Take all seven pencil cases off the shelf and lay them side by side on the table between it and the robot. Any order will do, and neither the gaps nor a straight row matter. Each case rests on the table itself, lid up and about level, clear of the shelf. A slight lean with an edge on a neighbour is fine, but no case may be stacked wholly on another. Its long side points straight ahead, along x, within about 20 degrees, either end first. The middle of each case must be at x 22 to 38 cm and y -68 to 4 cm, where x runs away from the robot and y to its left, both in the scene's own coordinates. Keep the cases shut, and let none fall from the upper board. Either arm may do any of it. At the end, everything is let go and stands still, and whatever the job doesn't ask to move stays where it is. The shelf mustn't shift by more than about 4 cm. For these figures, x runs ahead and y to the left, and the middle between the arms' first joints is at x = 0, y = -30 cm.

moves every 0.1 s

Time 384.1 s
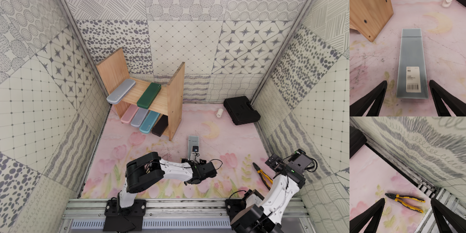C550 R638687322549577541565500424092 L525704341506566575600501491086

L453426514494513503505
L442442523493515505505
L439452526492517506500
L447451526492519504500
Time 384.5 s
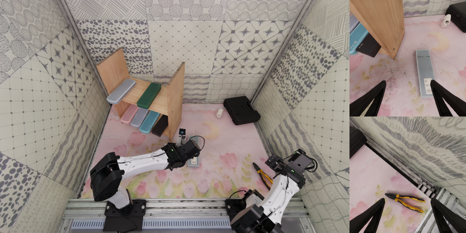C550 R638687322549577541565500424092 L505681352511567573599500485090

L450451523492520503500
L450452522492520502500
L452454523491521501500
L453457523490521501500
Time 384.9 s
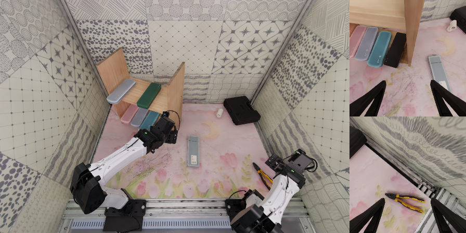C550 R638687322549577541565500424092 L484666365514572568597502478090

L454458522490521500500
L455457520490520499500
L458460521491518498500
L460463521491517498500
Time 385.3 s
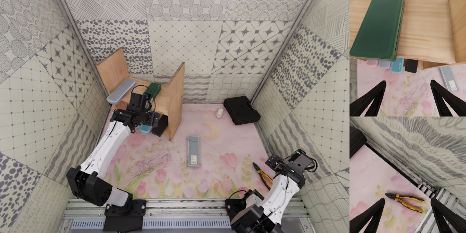C550 R638687322549577541565500424092 L463650378517575564596502472090

L469470517493514497500
L478474514495511497500
L491481507498508496500
L498484504501505496500
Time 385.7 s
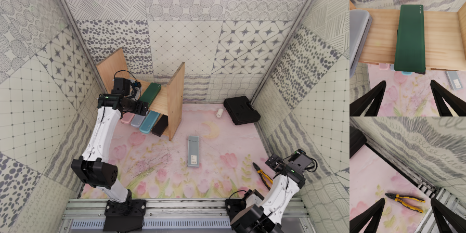C550 R638687322549577541565500424092 L451642386518577562595502469090

L504490500501504495500
L506491499501504495500
L508492500501504495500
L508493500501504495500
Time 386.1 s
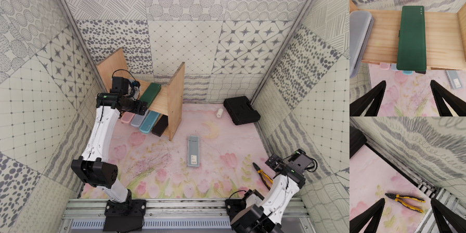C550 R638687322549577541565500424092 L451641385518577561595502469090

L508494500501504495500
L508494500501503495500
L507494500501503496500
L505496500501502497500
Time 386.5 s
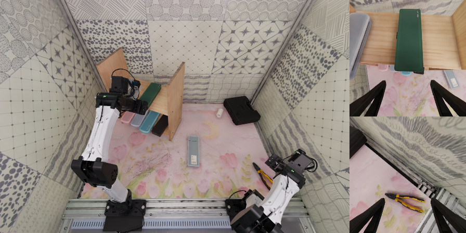C550 R638687322549577541565500424092 L452640385522576562594499467090

L503498500
hold
hold
hold
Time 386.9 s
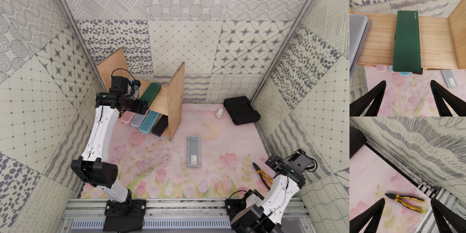C550 R638687322549577541565500424092 L453640385524575561594498466090

hold
L500508508501500500496
L501515515502500500500
L503520519
L505521520501500500500
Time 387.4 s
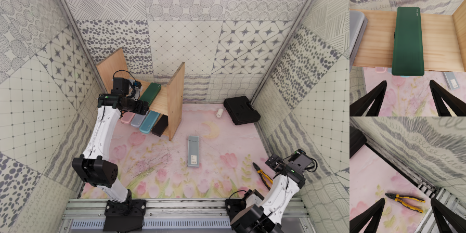C550 R638687322549577541565500424092 L453644388524576561594498466087

L506514522501500500500
L508509523
L510504523
L510497524502500500500
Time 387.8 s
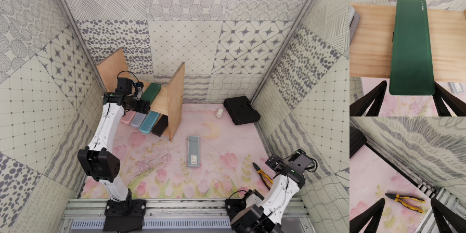C550 R638687322549577541565500424092 L454649394524577559594497466087

L510493521503500500500
L509494517
L506499509
L504501505
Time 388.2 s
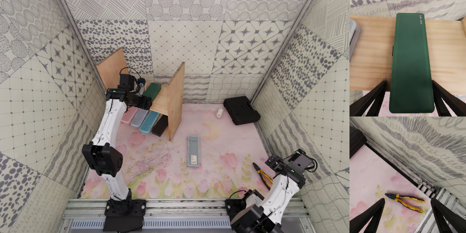C550 R638687322549577541565500424092 L456647399525575561594498465087

L503500502
L503499501
L503499501
L503500500
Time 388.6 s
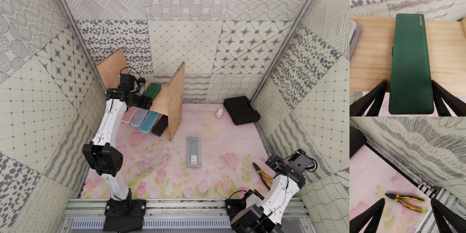C550 R638687322549577541565500424092 L456647400525575561594498465087

hold
hold
hold
hold
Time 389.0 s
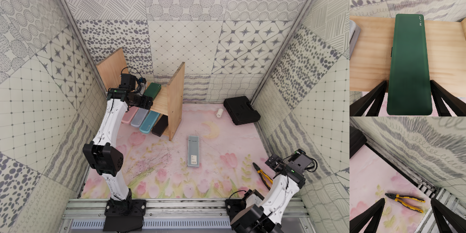C550 R638687322549577541565500424092 L457647400524575561594498466087

hold
hold
hold
L500500500500501500466
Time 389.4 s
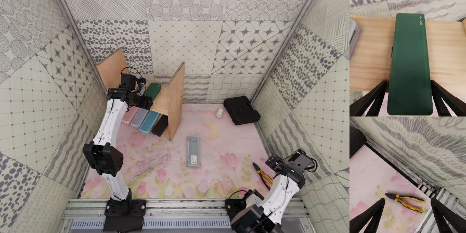C550 R638687322549577541565500424092 L457647400524575561594498466079

L500500500500501500466
L500500500500501500482
L500500500500501500485
L500500500500501500485
L500500500500501500485
L496487482499501500490
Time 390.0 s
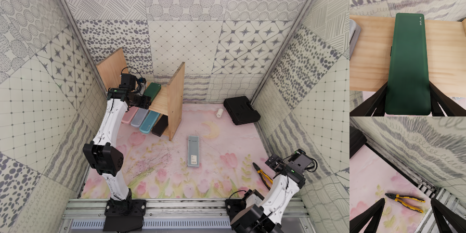C550 R638687322549577541565500424092 L457647400524576561594498466069

L493475464497501500490
L487470440500498500490
L482466420503495499490
L486474407507488498490
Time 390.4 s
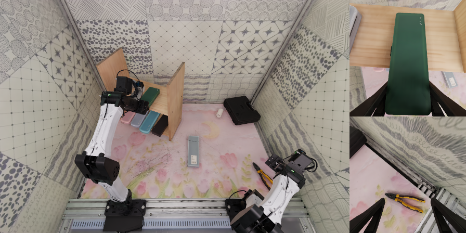C550 R638687322549577541565500424092 L455644387523578558594497466069

L493482408511481498490
L502501416511476497490
L510512426511474496490
L515523442510473495490
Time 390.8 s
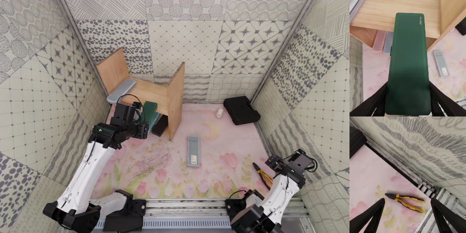C550 R638687322549577541565500424092 L459645351516574565597499478069

L519530453510472494490
L532544468507476493490
L542554479505479493490
L548560488504482492490
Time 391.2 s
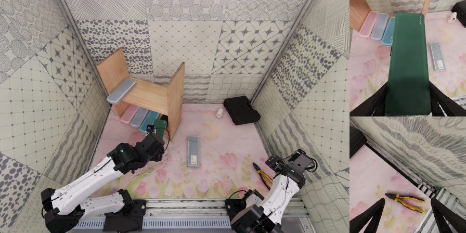C550 R638687322549577541565500424092 L475663335511576565599499484069

L553561493504484490490
L554561496504486489490
L556560498505488488490
L552562500506491489490
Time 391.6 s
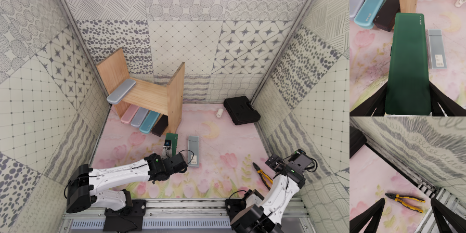C550 R638687322549577541565500424092 L493687329507578562599498490069

L549563502506493491490
L535556507506495493490
L525549512506496495490
L509536516506497496490
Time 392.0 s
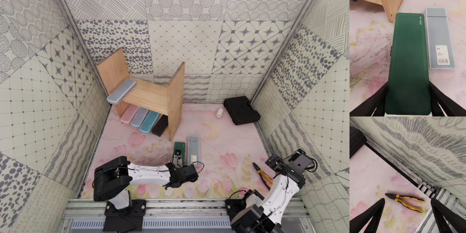C550 R638687322549577541565500424092 L504708329507579561600498491069

L500528517506498498490
L493521514505498500490
L491518510505498501490
L493510507504499502490
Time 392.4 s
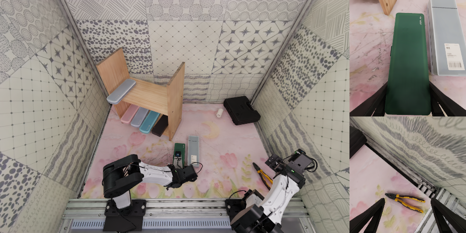C550 R638687322549577541565500424092 L504716331508578563600496492069

L493504506504499502490
L492502504503499502490
L491501503503499502490
L490501503502498503490
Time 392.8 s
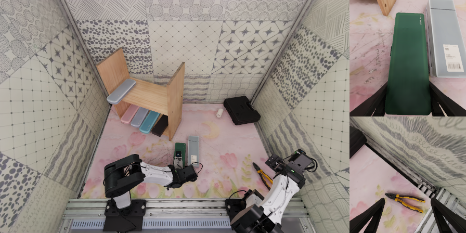C550 R638687322549577541565500424092 L505716332509577563600495492069

L489502503502498503490
L490501503502498503490
L491501502502499503490
L494500501
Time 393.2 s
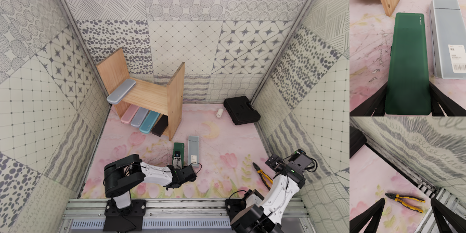C550 R638687322549577541565500424092 L503717332506576564600498493069

L497499501
hold
hold
hold
L500498500500500500517
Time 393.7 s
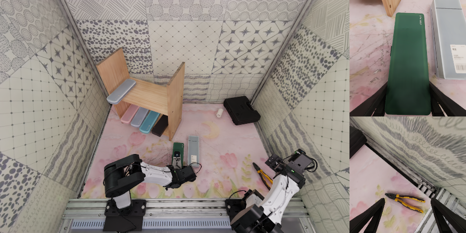C550 R638687322549577541565500424092 L502717332506576565600498493070

L500499500500500500517
L500499500500500500513
hold
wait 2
L495477497499501502500
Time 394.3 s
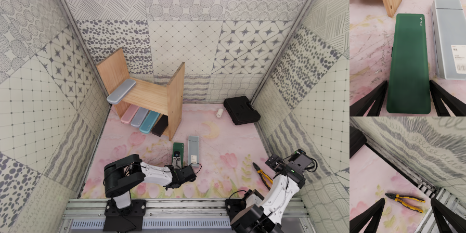C550 R638687322549577541565500424092 L502717332505576565600500493084

L490455494498502505500
L479440499499506505500
L470437504500510505500
L454449516501515506507
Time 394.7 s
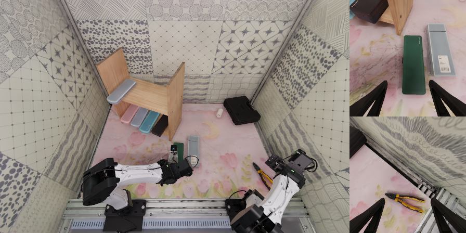C550 R638687322549577541565500424092 L496697335508574567599499490085

L449459525501518506507
L449461531502521504500
L458458534504523501500
L463457534505525500500
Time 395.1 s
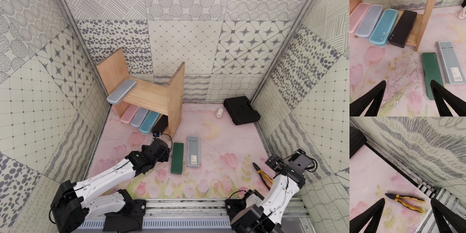C550 R638687322549577541565500424092 L473682347511571570599501484090

L466457535506526499500
L467458539506526497500
L467457542506525496500
L466457542507524495500
